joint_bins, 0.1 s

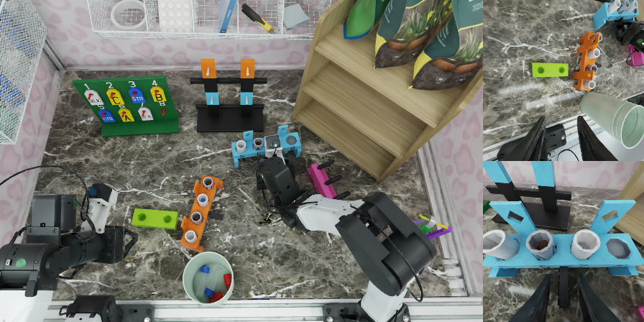R joints 36 109 46 25 22 17, 401 -84 39, 80 14 -58, 17 -99 -1, 38. L joints 0 47 49 -72 20 0, 163 246 170, 32 -34 -88, -12 -94 32, 42. Camera 21 -1 896, 40 -1 -91, 0 -100 1

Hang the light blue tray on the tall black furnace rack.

128 128 128 128 128 128 86 128 128 128 128 128 128 113
